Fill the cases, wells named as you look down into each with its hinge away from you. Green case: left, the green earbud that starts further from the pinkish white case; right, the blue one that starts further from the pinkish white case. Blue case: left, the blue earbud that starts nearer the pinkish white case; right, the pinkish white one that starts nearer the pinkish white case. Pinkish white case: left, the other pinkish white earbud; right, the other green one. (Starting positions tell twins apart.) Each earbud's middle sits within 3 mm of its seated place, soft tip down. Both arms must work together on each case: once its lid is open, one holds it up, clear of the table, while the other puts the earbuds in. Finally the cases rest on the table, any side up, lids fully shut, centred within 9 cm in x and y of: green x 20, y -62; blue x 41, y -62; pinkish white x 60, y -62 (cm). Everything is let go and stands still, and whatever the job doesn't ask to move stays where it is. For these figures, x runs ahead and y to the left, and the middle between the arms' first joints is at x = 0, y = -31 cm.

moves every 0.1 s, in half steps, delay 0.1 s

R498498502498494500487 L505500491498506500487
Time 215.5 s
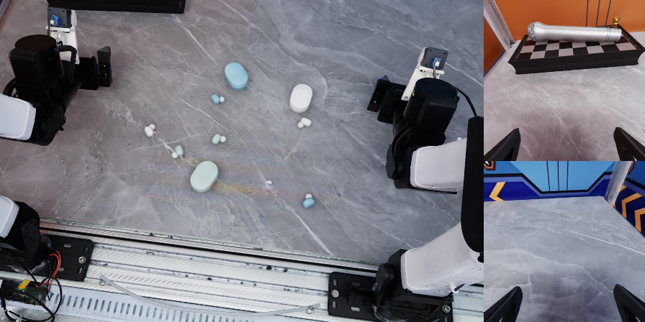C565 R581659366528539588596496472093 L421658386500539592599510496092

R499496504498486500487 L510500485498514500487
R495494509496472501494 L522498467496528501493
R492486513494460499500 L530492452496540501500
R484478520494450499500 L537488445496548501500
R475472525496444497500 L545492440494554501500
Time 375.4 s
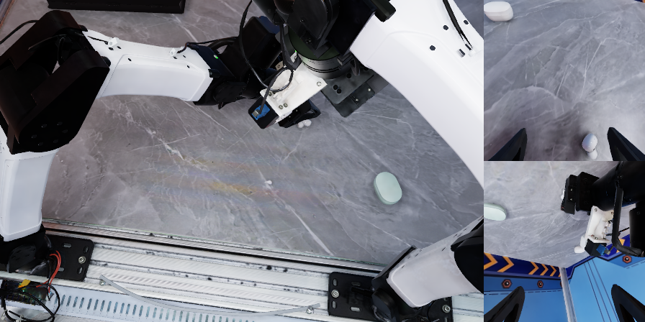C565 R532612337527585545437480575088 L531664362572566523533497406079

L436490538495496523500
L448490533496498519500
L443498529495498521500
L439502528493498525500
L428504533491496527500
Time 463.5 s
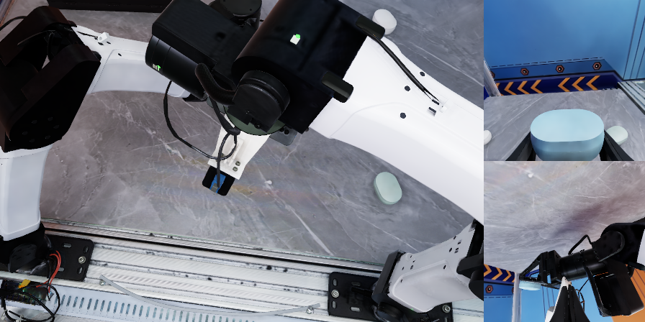C565 R507609324505582557411479540000 L546625353600506493493506400058

R498504500 L565626564470458552490
R498504500 L541632549472466548490
R498504500 L525634541474470546490
R498504500 L525646541476468547490
R498504500 L545650549478462549490
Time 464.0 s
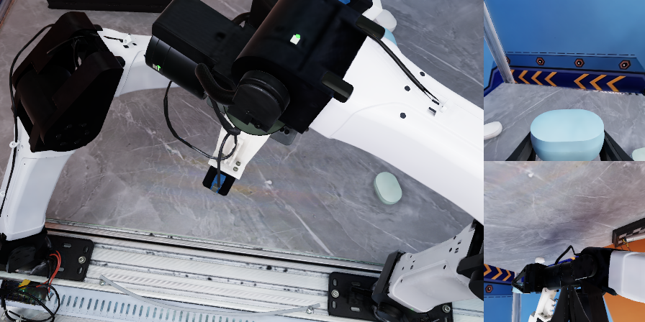C565 R507609324505582557411479539000 L557628360598516508508502400058

R498504500 L533640536479470543490
R498504500 L522644527479472543490
R498504500 L518658530480472545490
R498504500 L529662539483468544490
R498504500 L516652532485474540490
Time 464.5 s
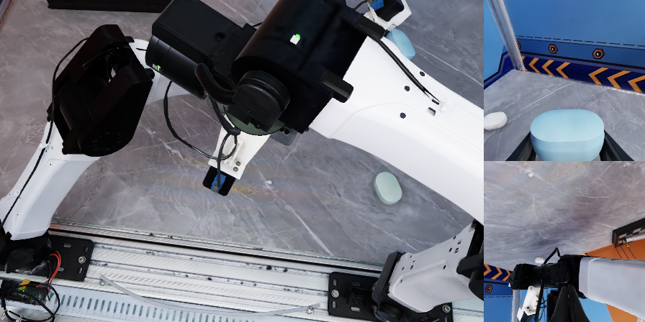C565 R507610324505582557410479539000 L568635366594525524524501403058

L496644517483482538490
L498648518483480540490
L511648525487478538490
L519658526489478538490
L502662512485484538490
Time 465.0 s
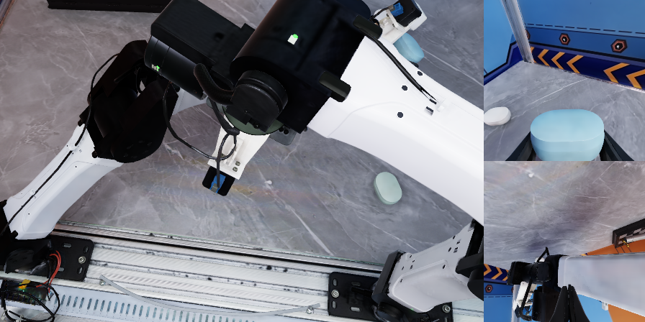C565 R507610324506582556410479539000 L575642370590530532533503406058

L485650506483488538490
L477628507484488534490
L479606509487490528490
L481604510487492526490
L481624506487492526490
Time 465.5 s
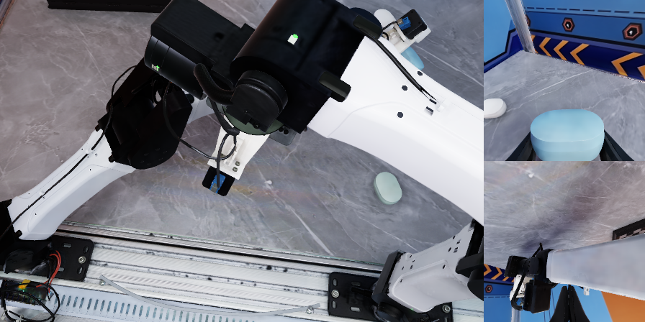C565 R507610324506582556410479539000 L576649370587535534535504407058

L480640505485494526490
L478640505485494526490
L478640505487494526490
L478636503487494524490
L478632503487494524490
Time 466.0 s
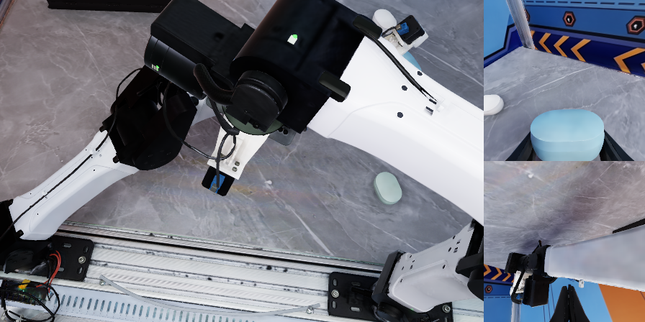C565 R507610324505582556410479539000 L576653370587536535536504407058

L476636503487494524490
L476640503487494526490
L474638501487494526490
L474638501487494526490
L474634501487494526490
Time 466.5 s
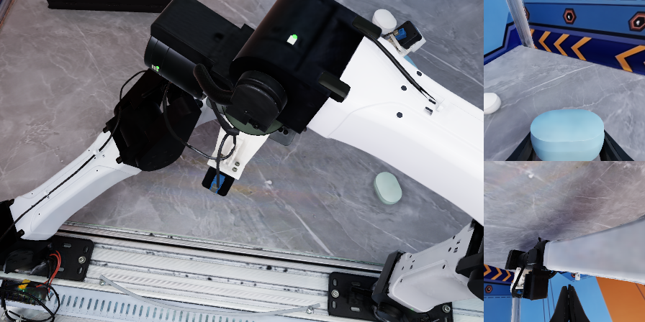C565 R507610324505583556410479539000 L577656370587536535536504407058

L474628501487494526490
L474626501487494526490
L474622501487494526490
L474622499487494526490
L474622499487494526490
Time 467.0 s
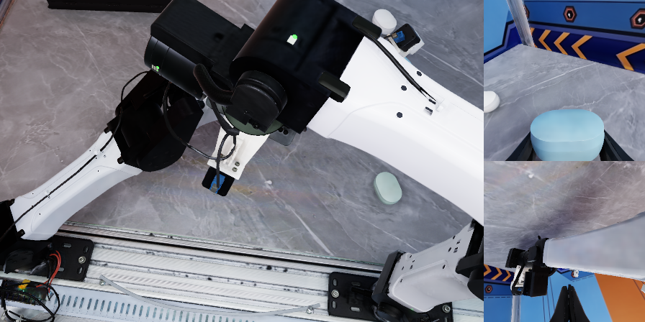C565 R507610324505583556410479539000 L577657370587535535536504407058

L474622499487496526490
L476614499487496524490
L480582499488496520490
L486538500493498511490
L494496503
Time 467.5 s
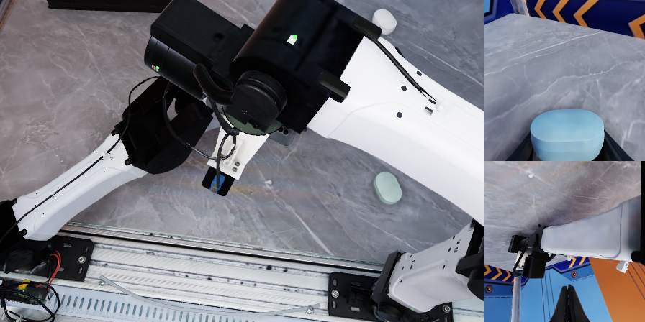C565 R507610324505583556410479539000 L574674370582546534538502407058

L498488502
L498488500
L500490498
L500490498
L498490500
L498490500
L500490498
L500490498
L500490500
L500490500
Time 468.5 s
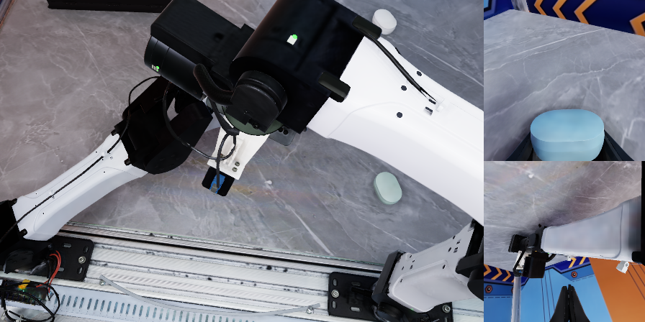C565 R507610324505583556410479539000 L573674370581548534538502407058

L502490500
L502490500
L504490501
L504490501
L504490501502500498523
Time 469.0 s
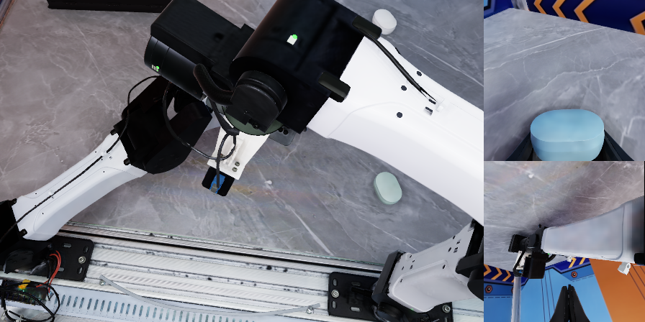C565 R507610324505583556410479539000 L573674369581548534538502407058

L502490502502500498523
L502492502502500498516
L502492502
L504492501
L504492501
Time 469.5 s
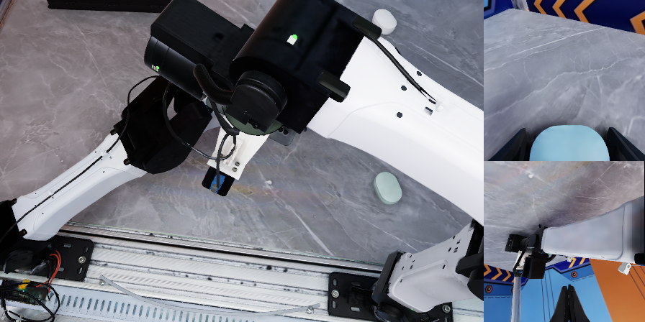C565 R507610324505583556410479539000 L573673369581548534538502407079

R500500500500500500540 L498484498
R500500500500500500540 L492478497
R500500500500500500540 L481462490
R500500500500500500540 L474446489
R500500500500500500533 L483448494503500494500
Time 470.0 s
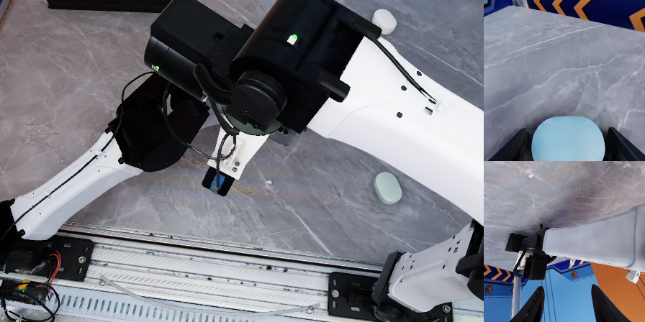C565 R507610324505583556410479539067 L570672368580551533538502407079

R500500500500500500514 L490444497503500492500
L492454497503500494500
L487468496
L492480497
L496488499
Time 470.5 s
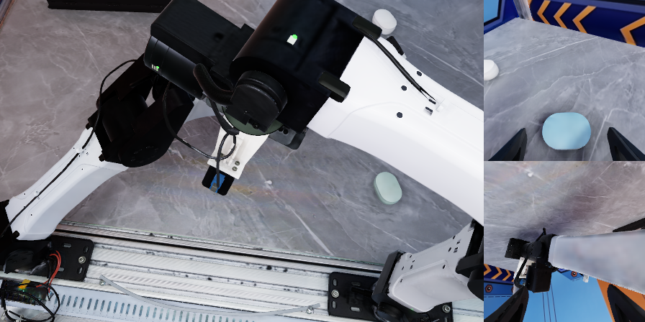C565 R507610324506582557411479539080 L567663367581548534538502407079

L498488500
L498486502
L500486502
L500486502
L500486502
L500486502
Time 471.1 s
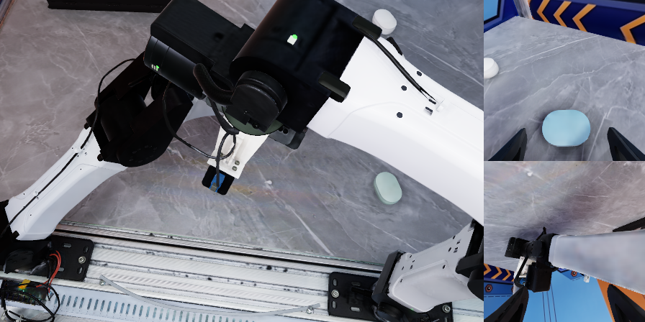C565 R507610324506582557411479539080 L567664366580549534538502407079

L502486502
L502486504
L502490502
L502492502
L500492502
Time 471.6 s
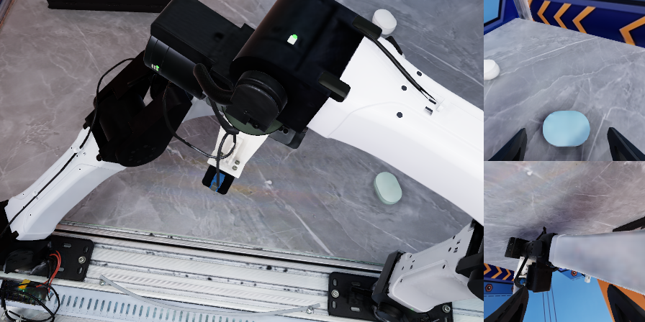C565 R507610324506582557411479539080 L567663366581548534538503407079

L500494502
L500494502
L500494502
L500496500
L500496502
L500496502
L500496500
L500496502
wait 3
R515502506500506500500
R530502516500512500500
R554502529500522500500
R574500541502530500500
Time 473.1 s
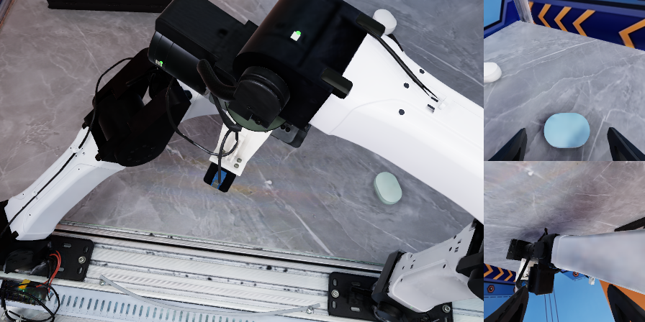C565 R510611326508583555412480544080 L567661367581547535538503407079

R572492539504530499500 L500512498
R574482543510532501500 L491512505
R579476548514534500500 L483508510498496502500
R577474549516532500500 L477504513
R581474550516534500500 L459494523499492504500
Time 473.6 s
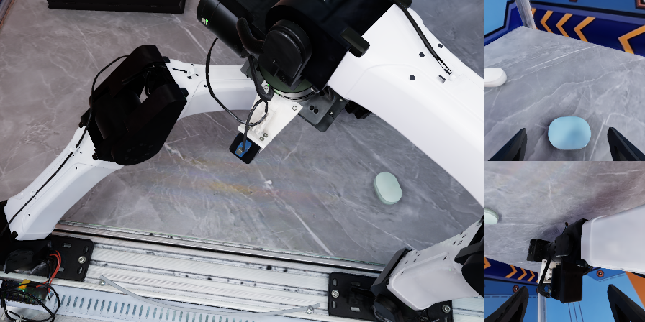C565 R524613333520586548423484562080 L566657368582545536539503408079

R583474552516534500500 L444490533497490504500
R577474549516532500500 L442494536497490504500
R564472542516526498500 L435498543497488504500
R547472538516520498500 L433506541497486506500
R537472534516516496500 L438516532495488507500
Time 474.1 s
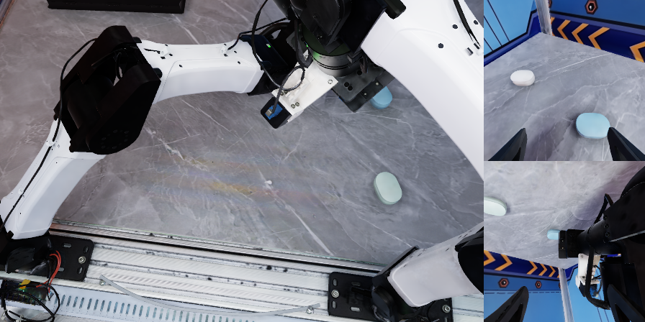C565 R536613339528586543436483575080 L556649377579544542545503411079

R526472529516512496500 L436518536497488506500
R517474524516508496500 L431520541497486504500
R513472521518506496500 L436524538497488504500
R512472519518506496500 L440526538497488504500
R512472519518506496500 L450528533498490502500
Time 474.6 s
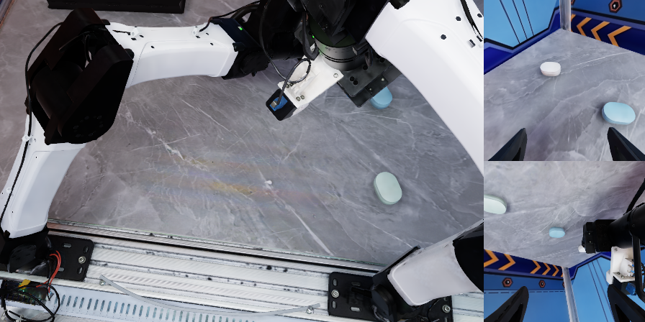C565 R538613340529586542438484577080 L543647386575545548553503415079

R513472521518506496500 L457532524497492504500
R512474519516504496500 L464534519497494504500
R510478517514504498500 L470532514496494502500
R507484511510504499500 L479530507
R505490505506502499500 L482530502
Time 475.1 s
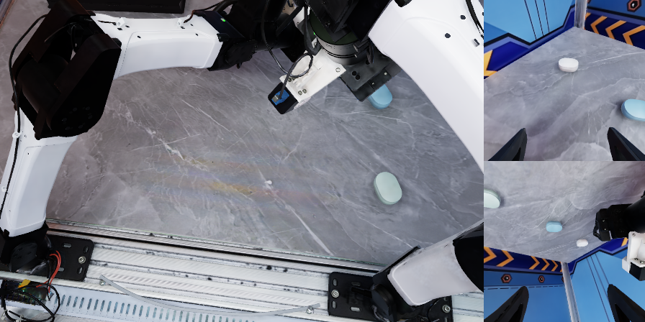C565 R539611343531583546439481577080 L536647391572546552557503418079

R502492500 L484530504498498502500
R500496498 L482532504
L481534506497498504500
L481534506497496504500
L484532502
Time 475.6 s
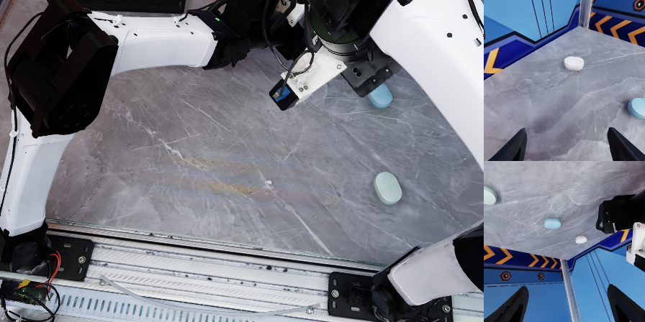C565 R539610343532582547439480577080 L534648393571545553559503419079

L488532498
L491532495
L493530495
L494530497
L494530497
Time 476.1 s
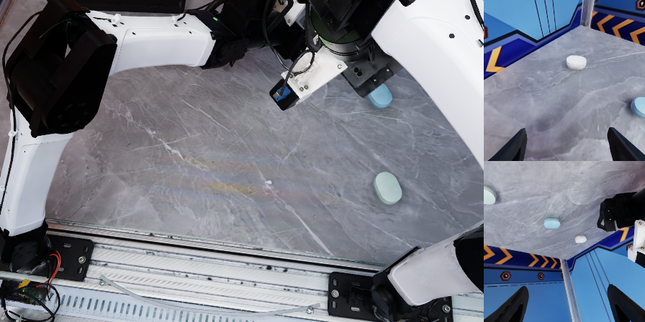C565 R539610343532582548439479576080 L533649393571546553559503419079

L494526497
L496520499
L498514500
L500510502
L498510502
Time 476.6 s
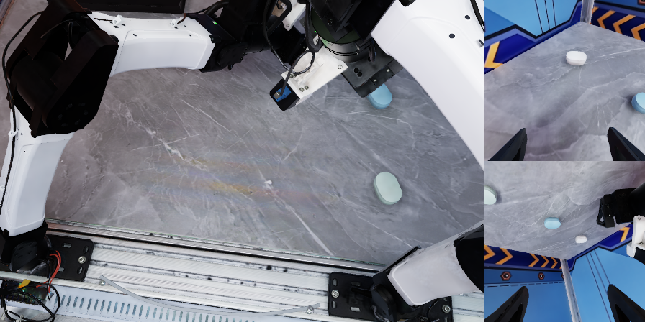C565 R540610343532582547439479577080 L532650392571547553559503419079

L500510500
L498512500
L500512500
L500510500
L500510500
L500510500
L500510500
L500510500
L500510500
L500510500
L500510500
L500508500
L500508500
L500506500
hold
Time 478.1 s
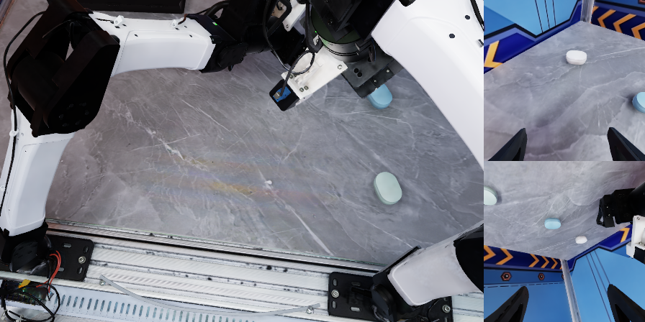C565 R539610343531582547439479577080 L532651392571547553559502419079

hold
hold
hold
hold
hold
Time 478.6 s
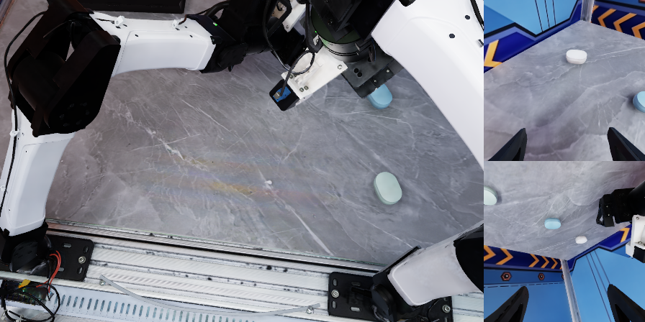C565 R539610343531582547439479577080 L532652392571547553559502419079

done
